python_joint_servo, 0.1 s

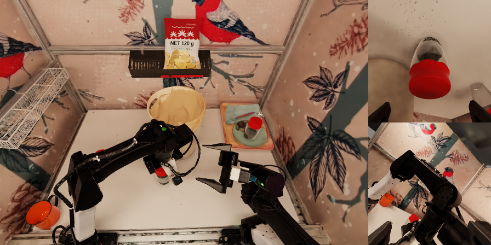R joints 14 44 20 69 -66 3, 139 -112 364, 6 95 29, 76 -23 60, 93. L joints -54 111 107 -84 -14 95, 251 29 172, 21 14 -97, -51 86 1, 93. Camera -127 -40 841, 67 -3 -74, -3 -100 1
right.servo_j([0.243, 0.775, 0.352, 1.208, -1.154, 0.048])
right.gripper.move(0.093)
left.servo_j([-0.945, 1.942, 1.863, -1.460, -0.236, 1.659])
left.gripper.move(0.093)

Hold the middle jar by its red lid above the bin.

right.gripper.move(0.094)
left.servo_j([-0.934, 1.935, 1.776, -1.386, -0.236, 1.672])
left.gripper.move(0.094)
